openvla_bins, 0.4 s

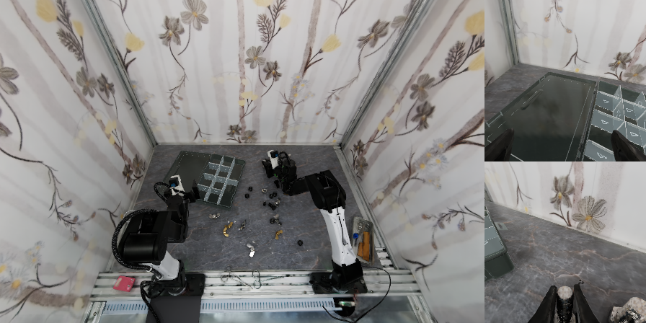R 127 3 1115, -58 -47 66, 81 -43 40, 16. L -264 103 912, -12 -66 75, 99 -17 0, 93. Camera 907, 2 -63 -77

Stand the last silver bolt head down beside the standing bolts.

130 131 140 128 128 128 0 128 128 128 128 128 128 255
